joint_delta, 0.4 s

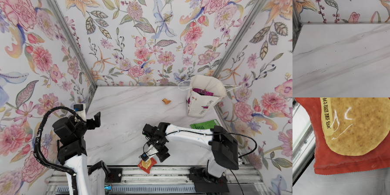R joints 63 104 72 -60 -16 -64, 103 -3 59, -26 9 -96, 78 60 -15, 93. L joints 32 40 40 -23 30 13, 267 375 259, 94 0 -34, 0 -100 0, 94. Camera -61 59 799, 64 0 -77, 0 -100 0

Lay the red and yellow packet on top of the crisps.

R510478502540440416501
